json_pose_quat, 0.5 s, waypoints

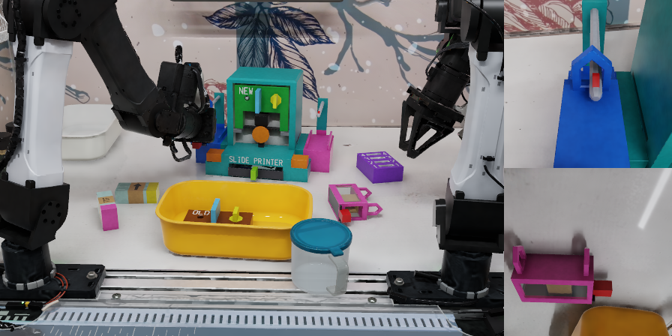R 232 -271 133, -5 42 -91, -99 -13 -1, 36. L 426 108 104, 93 -15 -33, -16 -99 0, 34. Camera -704 -27 467, 93 2 -37, 3 -100 0
{"right": {"position": [0.232, -0.271, 0.133], "rotation": [0.144, -0.735, 0.643, 0.160], "gripper": 0.036}, "left": {"position": [0.426, 0.108, 0.104], "rotation": [0.046, 0.814, -0.066, 0.575], "gripper": 0.034}}

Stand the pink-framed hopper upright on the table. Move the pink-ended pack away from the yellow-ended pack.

{"right": {"rotation": [0.141, -0.735, 0.644, 0.158]}, "left": {"position": [0.443, 0.103, 0.106], "rotation": [0.054, 0.813, -0.068, 0.576], "gripper": 0.020}}
